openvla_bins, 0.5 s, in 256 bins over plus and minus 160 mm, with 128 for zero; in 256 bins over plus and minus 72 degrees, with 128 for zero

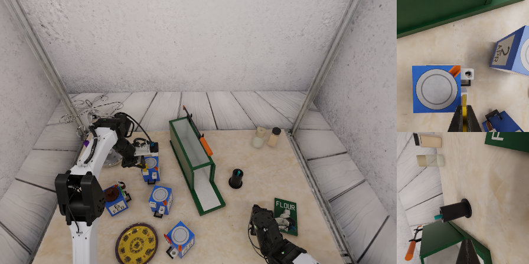R 221 289 806, 4 -32 95, -6 95 32, 0. L -229 138 872, 39 63 67, 10 70 -71, 3. Camera 863, 2 -69 -72

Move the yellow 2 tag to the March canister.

128 128 128 128 128 128 0 128 128 128 128 128 128 0
